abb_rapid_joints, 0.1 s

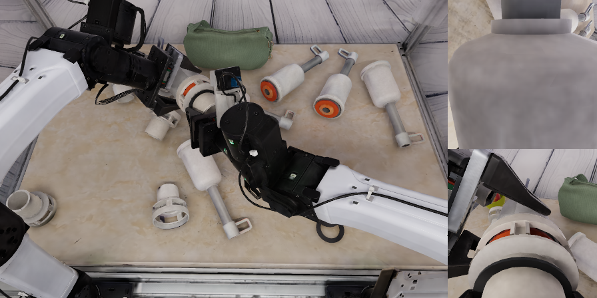R joints 55 88 59 9 21 21, 324 43 249, 81 50 -31, 45 -87 -23, 63. L joints -16 101 92 -47 34 -71, 395 90 229, 29 -67 -69, 58 -45 68, 72. Camera 5 1 695, 47 2 -88, 1 -100 -1
T_ROB_R: MoveAbsJ [55.2,88.0,59.4,8.7,21.4,21.0], vmax, fine, tool0;
T_ROB_R: g_MoveTo 63.4;
T_ROB_L: MoveAbsJ [-16.3,100.9,92.0,-47.3,34.5,-71.1], vmax, fine, tool0;
T_ROB_L: g_MoveTo 71.8;

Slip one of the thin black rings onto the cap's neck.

T_ROB_R: MoveAbsJ [55.1,88.2,59.4,8.9,21.0,20.9], vmax, fine, tool0;
T_ROB_R: g_MoveTo 46.9;
T_ROB_L: MoveAbsJ [-16.6,100.8,91.9,-47.6,34.8,-70.9], vmax, fine, tool0;
T_ROB_L: g_MoveTo 54.1;
